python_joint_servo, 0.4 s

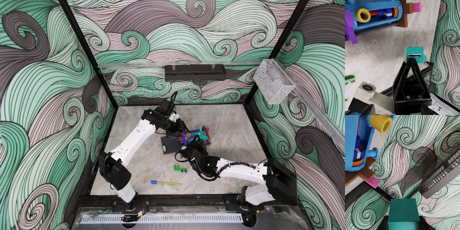R joints 63 86 48 0 68 -89, 294 -76 200, 96 -16 -23, 28 54 79, 30. L joints -32 97 99 -62 32 -46, 287 11 264, 6 -68 -73, 6 -73 68, 51. Camera -114 61 905, 64 1 -77, -1 -100 -2
right.servo_j([1.094, 1.495, 0.834, -0.006, 1.181, -1.549])
right.gripper.move(0.030)
left.servo_j([-0.564, 1.696, 1.720, -1.084, 0.563, -0.802])
left.gripper.move(0.051)

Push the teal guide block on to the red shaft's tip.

right.servo_j([1.174, 1.530, 0.921, -0.023, 1.250, -1.654])
right.gripper.move(0.000)
